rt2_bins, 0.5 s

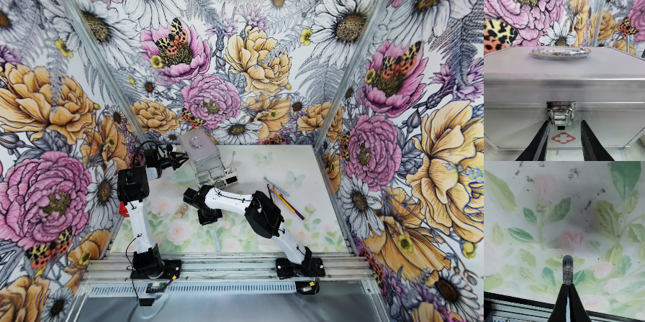R 193 83 58, 0 -1 -100, 30 -95 1, 5. L 568 274 101, 52 -84 -12, -85 -53 1, 38. Camera -149 -51 902, 65 -1 -76, -1 -100 0

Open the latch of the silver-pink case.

0 156 115 164 143 81 133 255 128 127 128 127 127 128 152
